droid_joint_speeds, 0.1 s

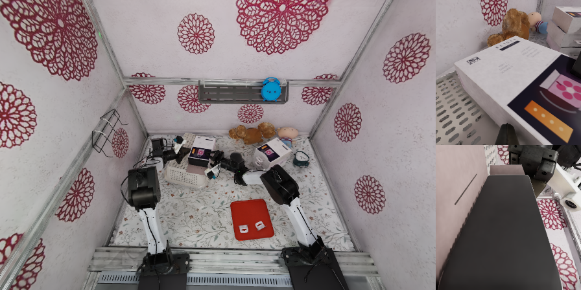R joints 34 139 84 52 -25 -89, 482 114 134, 51 86 -3, 2 3 100, 50. L joints 7 125 83 2 62 35, 525 215 139, 46 -84 -29, -88 -48 1, 0. Camera -119 87 937, 65 -3 -76, -5 -100 0

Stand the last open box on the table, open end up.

[-0.01, -0.40, -0.33, -0.06, 0.09, 0.13, 0.53, 0.17, -0.27, 0.03, -0.12, -0.12, -0.17, 0.99]
